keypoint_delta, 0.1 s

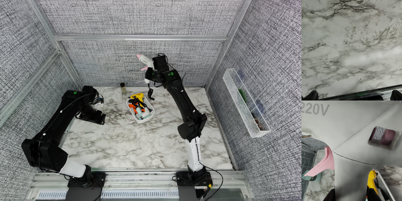R -8 529 641, -41 56 73, 86 49 11, 34. L -319 675 396, 1 100 9, 97 1 -25, 86. Camera 881, 0 77 63, 100 0 0

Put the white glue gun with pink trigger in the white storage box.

R499514506531525499473491491 L500500500504500499496500501
